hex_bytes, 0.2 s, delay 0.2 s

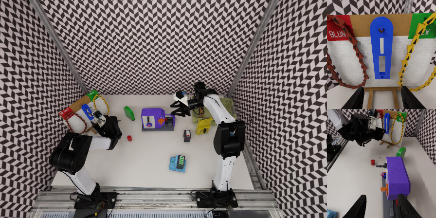R 50 640 515, -92 40 -1, -1 0 100, 48. L -408 727 508, -80 10 59, 59 1 80, 52. Camera 878, 0 78 63, 100 0 0

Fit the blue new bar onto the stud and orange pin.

8008008008008008007D681080F8C080B8077F1720
